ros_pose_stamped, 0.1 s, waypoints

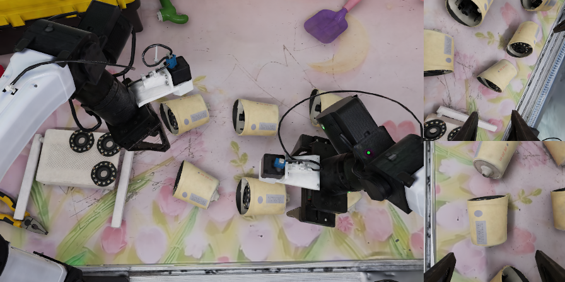R 185 -78 88, 4 53 -84, 100 -4 2, 92. L 244 146 161, -17 -44 -88, -79 -47 39, 40. Camera -5 2 861, 33 8 -94, 3 -100 -7
right_pose: {position: {x: 0.1853, y: -0.0776, z: 0.0877}, orientation: {x: -0.691, y: -0.667, z: -0.207, w: 0.187}}
right_gripper: {position: 0.0925}
left_pose: {position: {x: 0.2444, y: 0.1457, z: 0.1608}, orientation: {x: 0.857, y: -0.455, z: 0.027, w: 0.239}}
left_gripper: {position: 0.0395}

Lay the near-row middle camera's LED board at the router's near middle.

right_pose: {position: {x: 0.1787, y: -0.0720, z: 0.0899}, orientation: {x: -0.676, y: -0.680, z: -0.197, w: 0.205}}
right_gripper: {position: 0.0929}
left_pose: {position: {x: 0.2492, y: 0.1379, z: 0.1692}, orientation: {x: 0.856, y: -0.449, z: 0.040, w: 0.253}}
left_gripper: {position: 0.0393}
